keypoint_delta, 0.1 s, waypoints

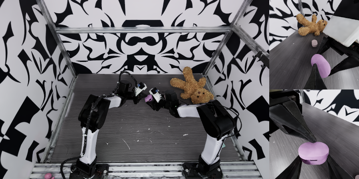R 117 799 536, -67 50 55, 64 1 77, 58. L 82 773 556, 90 36 26, 28 -2 -96, 0. Camera 879, 1 78 62, 100 -1 0

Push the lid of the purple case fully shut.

R498497499504499506495497497 L508495488501500495502500495
